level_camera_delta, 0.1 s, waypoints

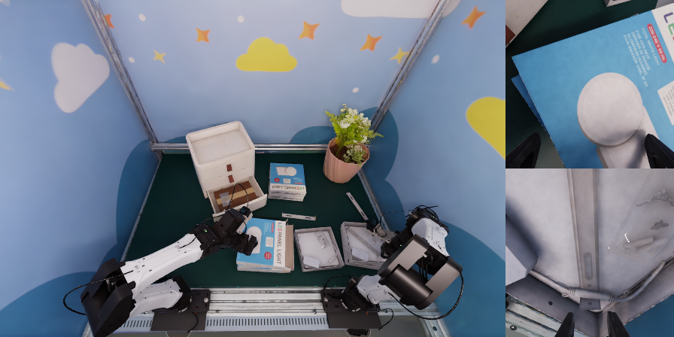R 527 817 273, -2 100 -1, 79 2 61, 29. L -18 785 318, 48 81 33, 81 -26 -53, 92. Camera 897, 1 76 65, 100 -1 0

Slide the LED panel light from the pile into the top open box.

R515480515500534499499 L483523490493500511501
